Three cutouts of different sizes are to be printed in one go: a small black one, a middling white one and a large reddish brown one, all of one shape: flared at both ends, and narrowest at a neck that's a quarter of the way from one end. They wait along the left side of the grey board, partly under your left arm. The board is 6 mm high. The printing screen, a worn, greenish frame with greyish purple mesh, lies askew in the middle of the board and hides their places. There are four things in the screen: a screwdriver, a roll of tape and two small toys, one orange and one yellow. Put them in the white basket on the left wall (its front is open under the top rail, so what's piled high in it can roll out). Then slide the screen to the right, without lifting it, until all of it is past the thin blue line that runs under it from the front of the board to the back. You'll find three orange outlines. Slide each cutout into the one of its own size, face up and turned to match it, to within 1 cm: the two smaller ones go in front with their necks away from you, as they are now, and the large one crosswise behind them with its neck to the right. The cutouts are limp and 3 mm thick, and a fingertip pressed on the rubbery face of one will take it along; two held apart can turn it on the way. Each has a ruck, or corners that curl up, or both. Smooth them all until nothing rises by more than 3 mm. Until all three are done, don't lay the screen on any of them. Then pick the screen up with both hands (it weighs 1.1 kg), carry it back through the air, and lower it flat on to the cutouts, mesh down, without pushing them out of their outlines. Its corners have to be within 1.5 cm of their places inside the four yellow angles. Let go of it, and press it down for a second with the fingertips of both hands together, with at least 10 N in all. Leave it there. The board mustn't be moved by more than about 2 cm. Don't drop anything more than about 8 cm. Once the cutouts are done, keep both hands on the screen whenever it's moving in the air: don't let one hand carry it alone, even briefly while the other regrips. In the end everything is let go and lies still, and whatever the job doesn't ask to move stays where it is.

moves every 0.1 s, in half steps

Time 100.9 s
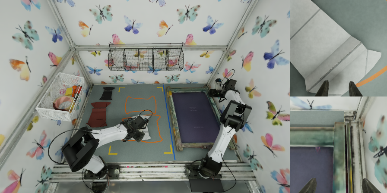C551 R644699419498575567600501502066 L491709331522594527576501435031

L522502514510506489500
L519508513508506489500
L519506513508506489500
L524498513510506489500
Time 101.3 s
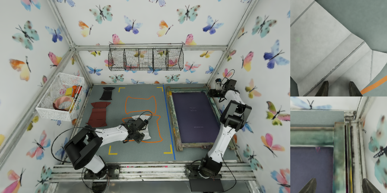C551 R644699419498575567600501502066 L491714331523593528576501435031

L521496508508506489500
L518498500507506492500
L515502495506504493500
L512506492502504495500
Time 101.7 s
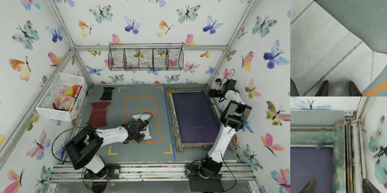C551 R644699419498575567600501502066 L492714332524592532575503434031

L509510491499504494500
L508510489497504495500
L507508488496504495500
L505508487494504496500
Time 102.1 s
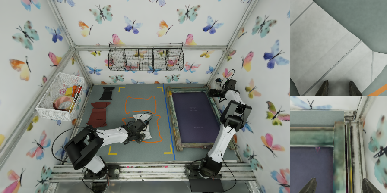C551 R644699419498575567600501502066 L492714332526591534575503434032

L504508485494504496500
L504508485494504496500
L502510486493504499500
L502508486493504499500
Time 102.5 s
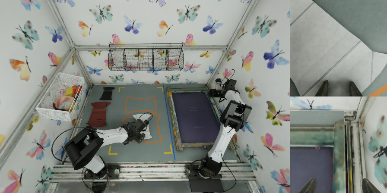C551 R644699419498575567600501502066 L492714333526590534575503434032

L502508486493504499500
L502510486493504499500
L502508486493504499500
L502508486493504499500
L502508486493504499500
L502508486493504499500
L504500494493504499500
L505492502493504499500
L505484502491504495511
L505476502488506493511
L504478505490504494513
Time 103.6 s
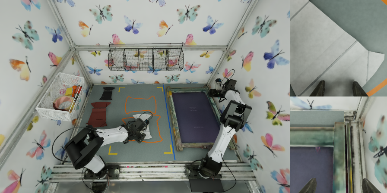C551 R644699419498575567600501502066 L493714332528591530575499433043

L502482510496504495508
L504488509
L505492511
L505496511
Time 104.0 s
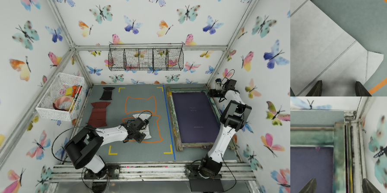C551 R644699419498575567600501502066 L493714332528592528574498433049

L502502510
L502504508
L500508504
L498512501
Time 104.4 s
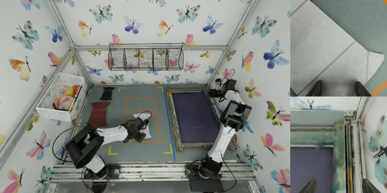C551 R644699419498575567600501502066 L493714333529591529574498433049

L495514498
L494514492
L491516486
L491516480495502503500
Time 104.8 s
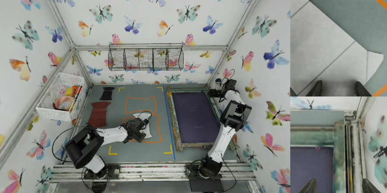C551 R644699419498575567600501502066 L493714333531590532574498433049

L490516474495502504500
L489516472494502507500
L489516468494502505500
L489514468489502505500
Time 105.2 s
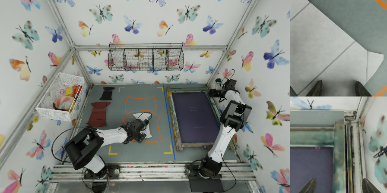C551 R644699419498575567600501502066 L494714333530589535575500434049

L487516468489502505500
L490514469489504505500
L488514470487504506500
L487514468487504506500
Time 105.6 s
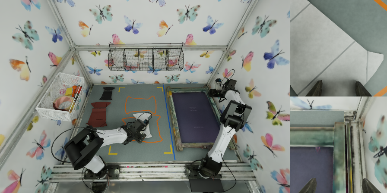C551 R644699419498575567600501502066 L494714333530588535575501434049

L488514470487504506500
L490514469487504506500
L490514469487504506500
L488514470487504506500
L488514470487504506500
L488514470487504506500
L488514470487504506500
L488514470487504506500
L488508470487504506500
L488502470487504506500
L488494470487504506500
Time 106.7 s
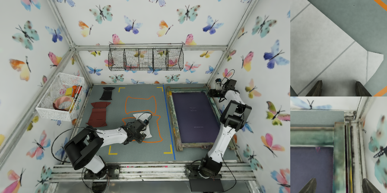C551 R644699419498575567600501502066 L494714333530588535575500434049

L488484470487506506500
L489464472489506505500
L492446477491504504500
L498430486494504501500
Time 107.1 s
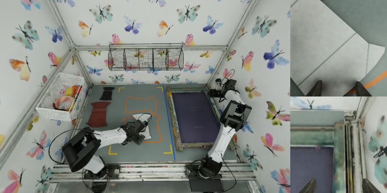C551 R644699419498575567600501502066 L490714329525592529575500434049

L508414498500504496500
L530414499507534481500
L544424490513566472500
L558432482516592464500
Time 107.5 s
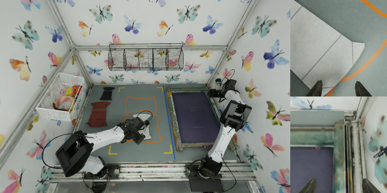C551 R644699419498575567600501502066 L493706327534591524564497423049

L564434481519606460500
L549436490526608452509
L529438502534606444509
L513440509537604438509
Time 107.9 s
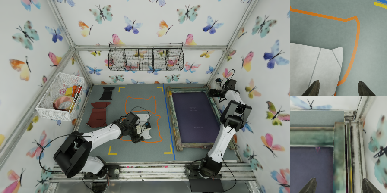C551 R644699419498575567600501502066 L495702327556582508524493403058

L509444505540606435505
L480462527532592432513
L449474555524576429511
L434486584513548448513
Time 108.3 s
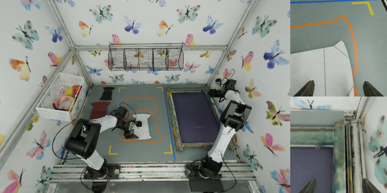C551 R644699419498575567600501502066 L487706335574567490490496401073

L435492588508530465508
L458484588507506486506
L472480595504486500500
L487472566504484503500
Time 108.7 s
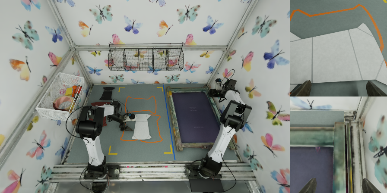C551 R644699419498575567600501502066 L479709350577563489487498401080

L493472541503488501500
L497476521502494499500
L499476516
L499476516505498496500
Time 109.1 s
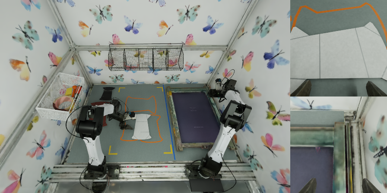C551 R644699419498575567600501502066 L478709352575565491490497401080

L499476516505498496500
L500476513505498496500
L501480506
L503484501
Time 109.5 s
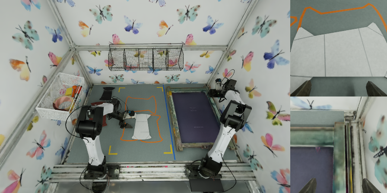C551 R644699419498575567600501502066 L478708354576565492491499400080

L503486501
L503486501
L504488503
L503490501
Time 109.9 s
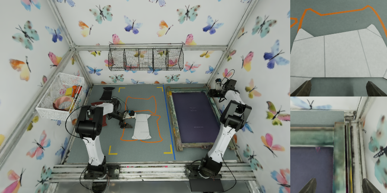C551 R644699419498575567600501502066 L478707354576564492491498400080

L501492502
L500496500
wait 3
L498518496
L497536493
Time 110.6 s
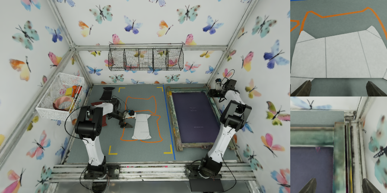C551 R644699419498575567600501502066 L478706354577564493491500400080

L497548493
L498558492
L498558496
L499558494
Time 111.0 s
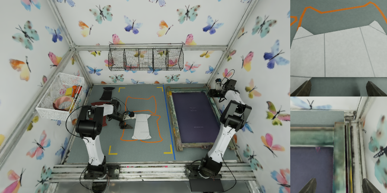C551 R644699419498575567600501502066 L478710354577564494491501400080

L498550492
L498544492
L498538492
L498536492
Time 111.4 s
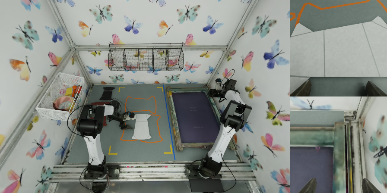C551 R644699419498575567600501502066 L478713354577564495491502400080

L499532489494500501500
L499530487494500501500
L503532488492500502500
L507536486492500502500
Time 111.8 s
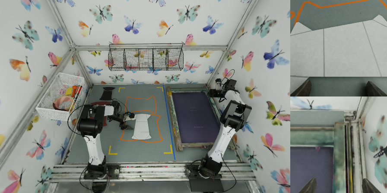C551 R644699419498575567600501502066 L478714354577563495492502400080

L512530488494500501500
L515524489
L521524488
L527524487495502504500
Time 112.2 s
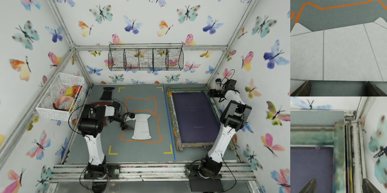C551 R644699419498575567600501502066 L480715354579562495493501400080

L533524486495502504500
L535524486496502506500
L536524487496500506500
L538524487497500508500
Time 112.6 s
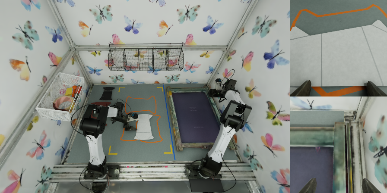C551 R644699419498575567600501502066 L486715353580560493491500400080

L538524487498500510500
L536522487500498509500
L534522488501498511500
L534522488499498512500
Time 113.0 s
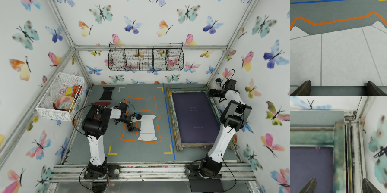C551 R644699419498575567600501502066 L492715351580559492490500400080

L533522491500498513500
L531522490499496512500
L524524491499496512500
L518522491499494512500
